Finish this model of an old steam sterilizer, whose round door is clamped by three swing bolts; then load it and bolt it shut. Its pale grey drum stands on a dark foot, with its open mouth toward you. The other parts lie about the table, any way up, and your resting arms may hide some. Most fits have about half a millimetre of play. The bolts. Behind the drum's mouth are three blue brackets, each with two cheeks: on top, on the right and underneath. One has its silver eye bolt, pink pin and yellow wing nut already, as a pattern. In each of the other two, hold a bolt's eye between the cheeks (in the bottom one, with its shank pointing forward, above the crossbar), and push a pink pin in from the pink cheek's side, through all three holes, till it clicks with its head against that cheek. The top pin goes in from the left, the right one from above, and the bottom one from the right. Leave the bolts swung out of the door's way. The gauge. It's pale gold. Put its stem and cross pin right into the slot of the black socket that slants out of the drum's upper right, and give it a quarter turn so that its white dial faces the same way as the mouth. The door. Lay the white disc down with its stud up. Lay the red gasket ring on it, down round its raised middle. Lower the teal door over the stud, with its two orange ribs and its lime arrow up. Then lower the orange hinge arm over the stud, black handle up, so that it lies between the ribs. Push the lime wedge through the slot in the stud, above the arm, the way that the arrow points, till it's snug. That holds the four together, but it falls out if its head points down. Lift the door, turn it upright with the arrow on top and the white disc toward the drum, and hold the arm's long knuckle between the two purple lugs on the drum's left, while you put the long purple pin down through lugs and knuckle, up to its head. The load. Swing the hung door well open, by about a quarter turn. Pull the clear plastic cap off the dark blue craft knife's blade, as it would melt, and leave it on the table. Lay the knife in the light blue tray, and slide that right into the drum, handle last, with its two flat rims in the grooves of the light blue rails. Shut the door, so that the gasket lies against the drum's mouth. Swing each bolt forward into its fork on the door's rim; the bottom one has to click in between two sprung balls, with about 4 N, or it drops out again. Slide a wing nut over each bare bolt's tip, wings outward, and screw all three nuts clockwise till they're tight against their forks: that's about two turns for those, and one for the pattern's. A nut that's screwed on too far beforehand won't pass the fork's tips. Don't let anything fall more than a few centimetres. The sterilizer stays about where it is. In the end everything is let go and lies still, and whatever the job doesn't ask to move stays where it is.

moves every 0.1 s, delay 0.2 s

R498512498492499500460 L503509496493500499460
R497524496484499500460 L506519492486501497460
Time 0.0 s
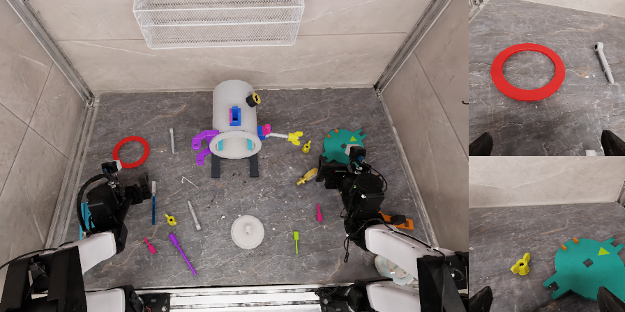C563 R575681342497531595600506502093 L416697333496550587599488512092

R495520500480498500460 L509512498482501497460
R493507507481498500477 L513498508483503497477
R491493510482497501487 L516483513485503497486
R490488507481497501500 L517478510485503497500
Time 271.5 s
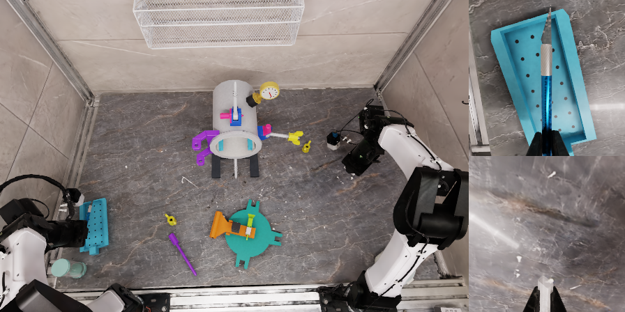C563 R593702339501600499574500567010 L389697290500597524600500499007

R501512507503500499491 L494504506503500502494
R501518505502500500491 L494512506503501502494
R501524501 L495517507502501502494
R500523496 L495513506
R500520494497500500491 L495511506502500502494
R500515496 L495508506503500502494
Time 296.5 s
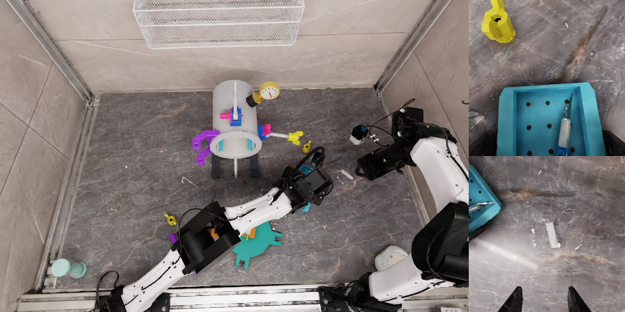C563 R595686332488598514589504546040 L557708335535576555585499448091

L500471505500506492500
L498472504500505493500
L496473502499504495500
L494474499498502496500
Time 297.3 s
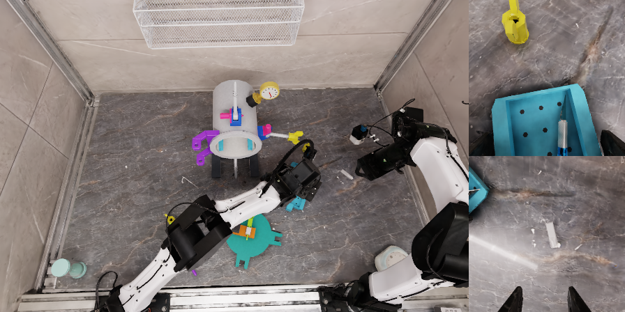C563 R595686332488598514589504546040 L553707337540576551582494444091

L494470477496494502500
L494470476496493503500
L492469477496493503500
L491466479497492502500
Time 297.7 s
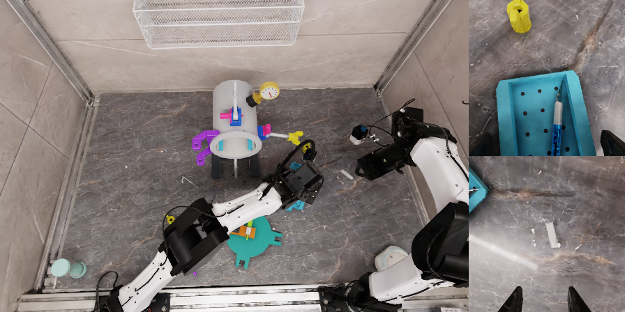C563 R595686332488598514589504546040 L551705332535580549585495447091

L493461480498492500500
L494457481499493499500
L494457483499493498500
L493459486498494497500
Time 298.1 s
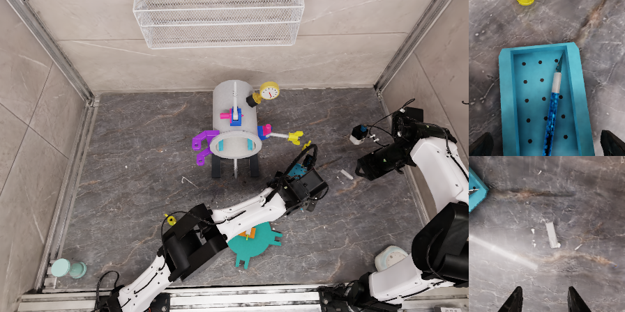C563 R595686332488598514589504546040 L548703326527584547588499452091

L487462491497493497500
L482464495497493497500
L478467496496493497500
L475471494495493498500
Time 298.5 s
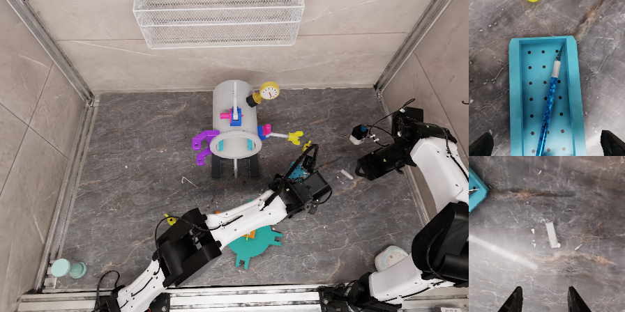C563 R595686332488598514589504546040 L546698322525585547590498456091

L473475494494493498500
L473478494494493498500
L474479492493493498500
L475478491493494498500
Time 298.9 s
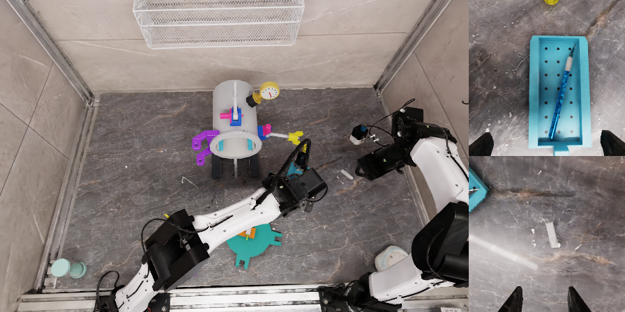C563 R595686332488598514589504546040 L540693321522586546592496462091

L475478490493494498500
L474479489493494498500
L481481491495495498500
L482483491495495498500
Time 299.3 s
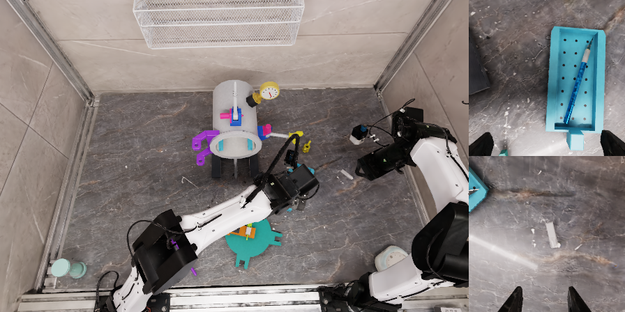C563 R595686332488598514589504546040 L533690320520588543594495467091

L484484491495496498500
L482485490495496498500
L486484492496497498500
L488483493496497497500
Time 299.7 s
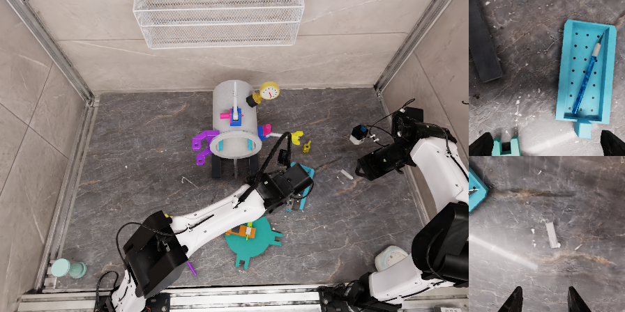C563 R595686332488598514589504546040 L529689319518589541595494471091

L489483493496497497500
L487484492496496498500
L486484491496496498500
L486484491496497498500
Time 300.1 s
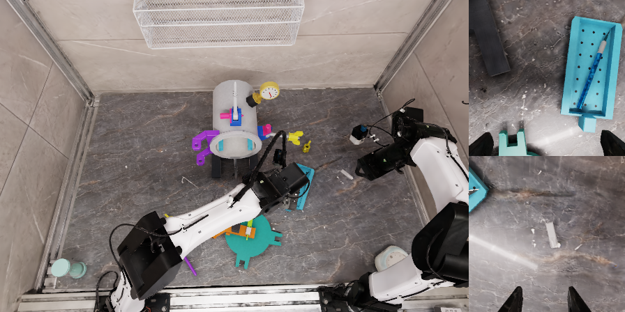C563 R595686332488598514589504546040 L526688318518590540596493473091

L488486492497497498500
L491486494497498498500
L494487495498498498500
L494487495498499498500
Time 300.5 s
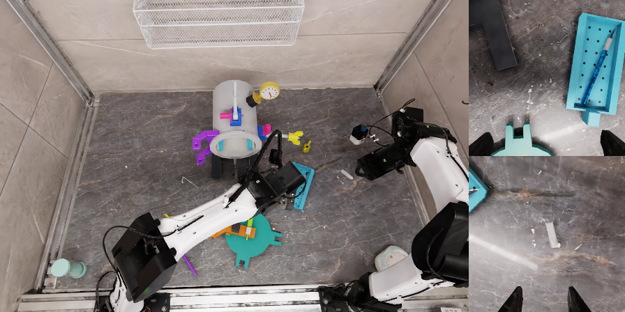C563 R595686332488598514589504546040 L524687317517591539597493475091

L495487495498499498500
L495487495
L496488496
L497492497
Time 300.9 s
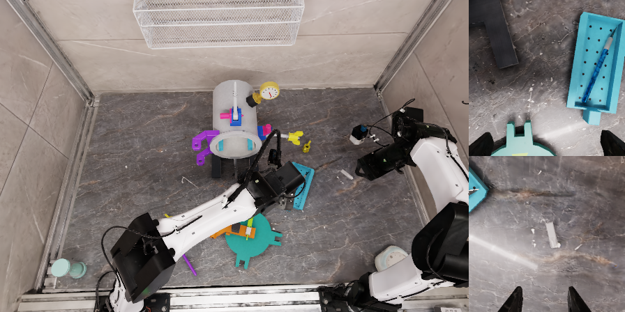C563 R595686332488598514589504546040 L523686317517591538597492475091

L499497498
hold
L500502500
hold
